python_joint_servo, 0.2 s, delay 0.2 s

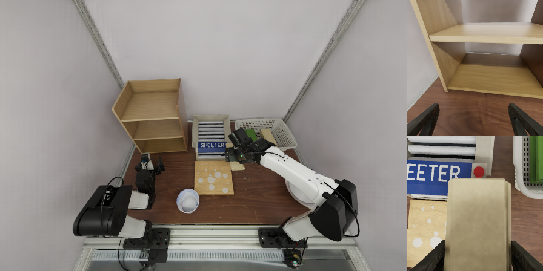R joints 34 92 79 -51 13 29, 342 -117 173, 48 5 -87, 5 -100 -3, 70. L joints 0 89 9 70 -12 0, 354 344 111, 96 22 -17, 22 -98 -3, 90. Camera -42 39 795, 64 1 -77, 0 -100 -1
right.servo_j([0.596, 1.599, 1.382, -0.887, 0.234, 0.501])
right.gripper.move(0.070)
left.servo_j([-0.005, 1.552, 0.162, 1.216, -0.215, -0.001])
left.gripper.move(0.090)

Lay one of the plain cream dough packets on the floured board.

right.servo_j([0.790, 1.594, 1.228, -0.819, 0.384, 0.744])
right.gripper.move(0.063)
